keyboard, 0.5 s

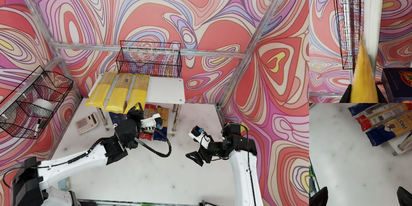R 188 619 290, -64 69 35, 55 9 83, 93. L -64 501 433, 9 -1 100, -2 100 1, 26. Camera 861, 2 74 68, 100 -2 0

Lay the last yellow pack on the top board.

L> f2 w4 x26
